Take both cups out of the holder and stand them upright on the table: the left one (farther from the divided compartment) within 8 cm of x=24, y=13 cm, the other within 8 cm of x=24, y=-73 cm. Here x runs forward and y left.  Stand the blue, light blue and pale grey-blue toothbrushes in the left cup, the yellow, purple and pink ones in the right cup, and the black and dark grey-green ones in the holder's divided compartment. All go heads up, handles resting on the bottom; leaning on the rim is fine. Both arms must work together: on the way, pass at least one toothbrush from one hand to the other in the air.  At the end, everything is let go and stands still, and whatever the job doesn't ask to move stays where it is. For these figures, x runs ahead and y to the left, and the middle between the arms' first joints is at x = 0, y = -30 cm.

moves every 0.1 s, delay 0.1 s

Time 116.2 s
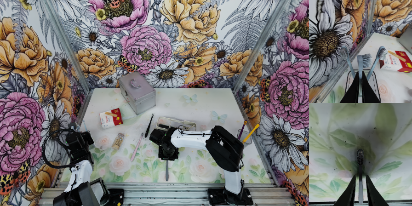C550 R519722332501600499600499494024 L400690357457541580588500547006

L503500502501502501517
L503501501501502500514
L503502501
L503502501
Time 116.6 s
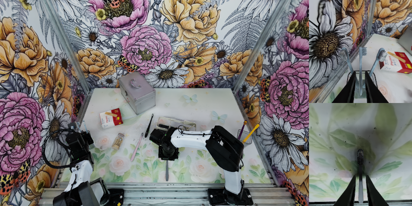C550 R519722332501600499600499494024 L400690357457540581588500547020

L502502500
hold
hold
hold
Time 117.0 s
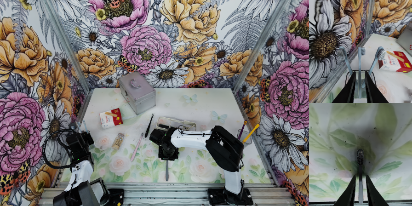C550 R519722332501600499600499494024 L400690357458540582589499546020

hold
hold
R500500499500500500476 L501497497
R500500499500500500476 L503495494
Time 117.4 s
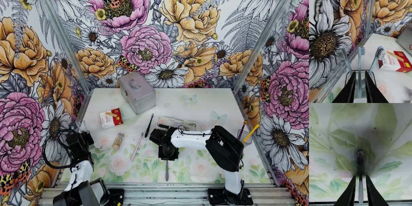C550 R519722332501600499600499494016 L400690357458540582589499546020

R501500499500500499492 L508489486499500500510
R501500499500500499494 L511488480498500500510
R501498499500500499494 L518491476494501499506
R501497498500500500494 L523498476489503497500
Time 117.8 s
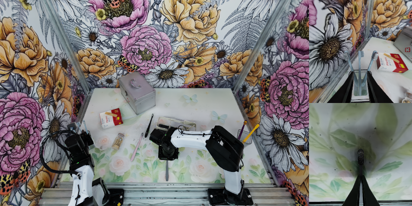C550 R519722332501600499600499494007 L402683354457534584589500545029

R501492496 L530509480482506496500
R501488494 L535513485478508496500
R504480493501499500494 L538520488474509496500
R506473494503498501494 L538523487472509497500
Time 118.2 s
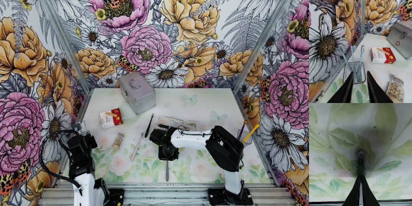C550 R519722331502600499600498495007 L412682350466543583593502537029

R513463502508496503494 L535521487472508498500
R519457509512495504494 L533520486473507499500
R517465511511495503494 L520515487479502500500
R519466515513494503494 L517511487482501501500
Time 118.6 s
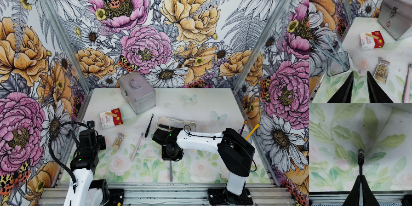C550 R523714329500600504600500498007 L426688348480564574598508520029

R523468520514493503494 L516508488484501501500
R527466522516492503494 L519506490484503501500
R525460527518491505494 L521506491484503500500
R524460529519490505494 L521507491483503500500
